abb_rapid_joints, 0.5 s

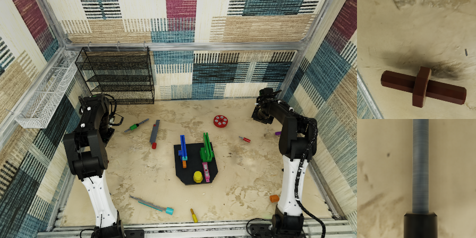R joints -5 131 105 -37 11 21, 545 -396 46, 42 -24 -88, -50 -87 -1, 18. L joints 10 119 106 -80 -17 24, 375 418 119, -10 29 -95, -26 -93 -26, 46. Camera -147 70 872, 65 -2 -76, -4 -100 -1
T_ROB_R: MoveAbsJ [-5.3,131.5,105.5,-36.6,10.9,21.1], vmax, fine, tool0;
T_ROB_R: g_MoveTo 18.4;
T_ROB_L: MoveAbsJ [9.6,118.7,105.6,-79.6,-17.3,23.6], vmax, fine, tool0;
T_ROB_L: g_MoveTo 46.0;

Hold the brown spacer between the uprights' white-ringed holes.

T_ROB_R: MoveAbsJ [-5.3,131.9,105.6,-36.9,10.9,21.1], vmax, fine, tool0;
T_ROB_R: g_MoveTo 4.4;
T_ROB_L: MoveAbsJ [9.7,120.1,106.5,-82.6,-17.0,23.6], vmax, fine, tool0;
T_ROB_L: g_MoveTo 46.7;
